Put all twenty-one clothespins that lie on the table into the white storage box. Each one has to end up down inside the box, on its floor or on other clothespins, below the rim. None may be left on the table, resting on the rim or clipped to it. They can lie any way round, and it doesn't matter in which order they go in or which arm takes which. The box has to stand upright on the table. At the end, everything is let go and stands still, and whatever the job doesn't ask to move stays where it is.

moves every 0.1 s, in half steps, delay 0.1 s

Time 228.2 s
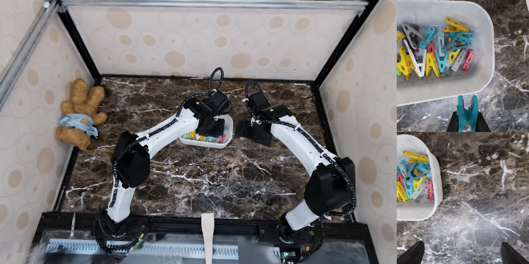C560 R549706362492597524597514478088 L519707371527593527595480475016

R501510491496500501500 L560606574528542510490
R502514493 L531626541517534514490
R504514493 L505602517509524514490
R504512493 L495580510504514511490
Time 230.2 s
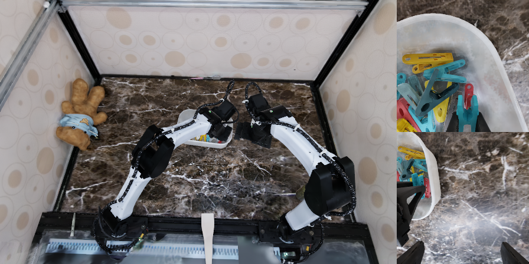C560 R549708361492597523596514477088 L526731381526592529586492449016

L500496500
hold
hold
L499498498500500500520
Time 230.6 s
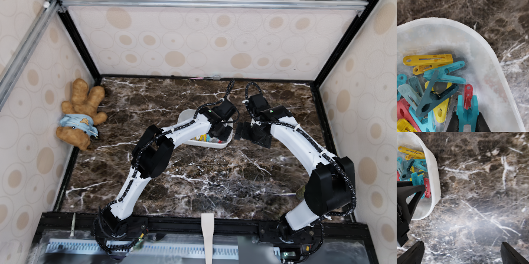C560 R549708361492597523596514477088 L526731381526592529586492449016

L499498498500500500520
L497454497502500499517
L494410494503502497500
L473396479498500499500
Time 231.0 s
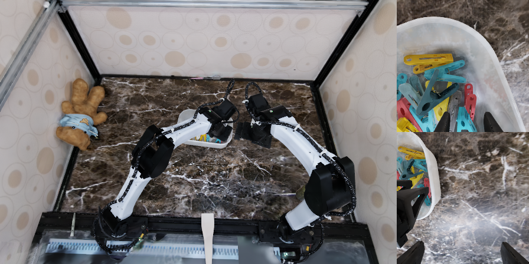C560 R549708361492597523596514477088 L526730381526592529586492449035

L451392463494500500500
L405404443487494504500
L368424430481490508500
L345452424476486511509
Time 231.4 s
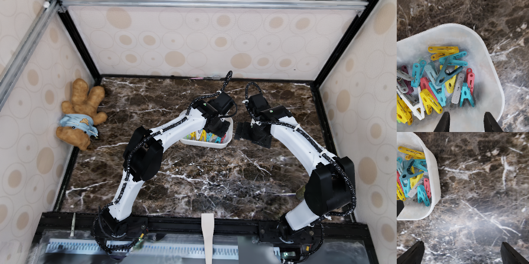C560 R549708361492597523596514477088 L519716377524593528587492451035

L348466427476484511509
L377478439482486510527
L400486447484490509522
L431490460489494505533
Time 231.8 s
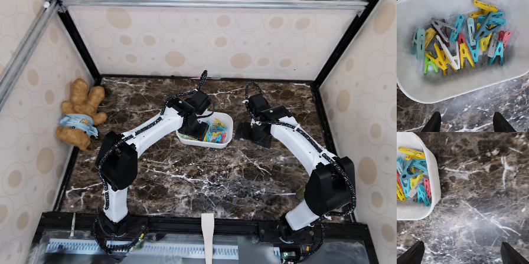C560 R549708361492597523596514478088 L497710368516596522591494459060

L451490469492496502523
L470492478496498499512
L482492482
L487492485
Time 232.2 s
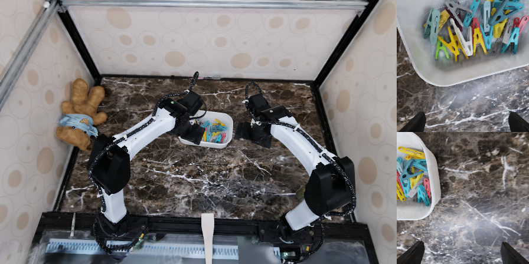C560 R549708361492597523596514478088 L490710366513597519592495462088

L490492486
L490492486
L493490490
L496494493
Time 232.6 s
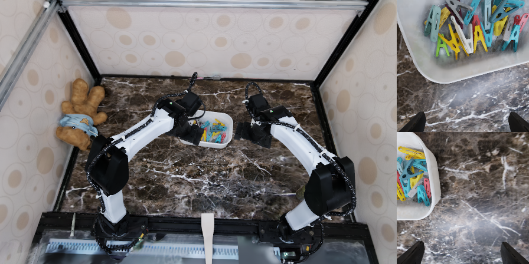C560 R549708361492597523596514478088 L489709365514597519592494462088

L496500495
L499504496
L499504498
hold
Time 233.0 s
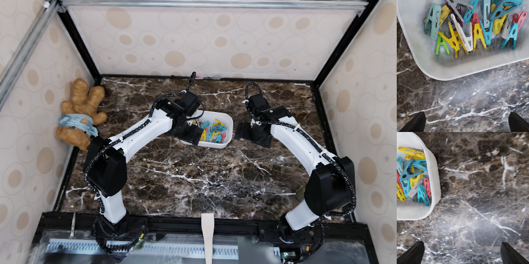C560 R549708361492597523596514478088 L489708364515597518592493462088

hold
hold
hold
hold
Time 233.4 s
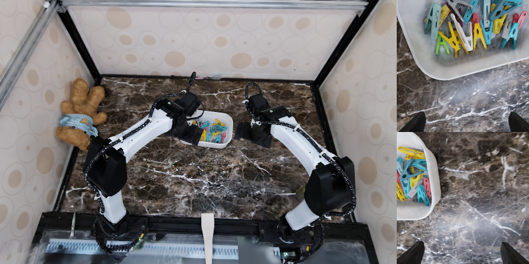C560 R549708361492597523596514478088 L489708364515597518592493462088

hold
hold
hold
hold
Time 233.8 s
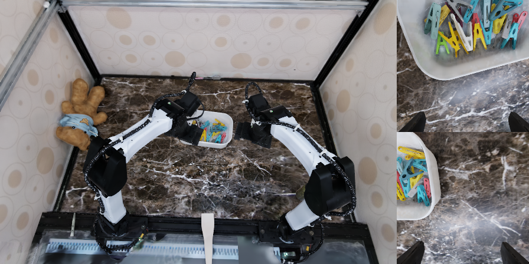C560 R549708361492597522596514478088 L489708364515597518592493462088

hold
hold
hold
hold
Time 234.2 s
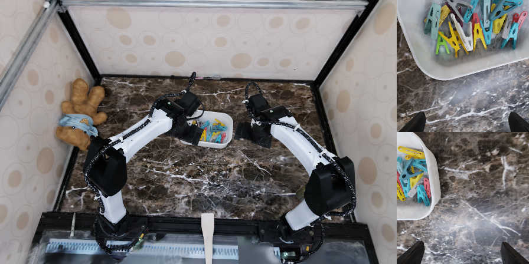C560 R549708361492597522596514478088 L489708364515597518592493462088

done
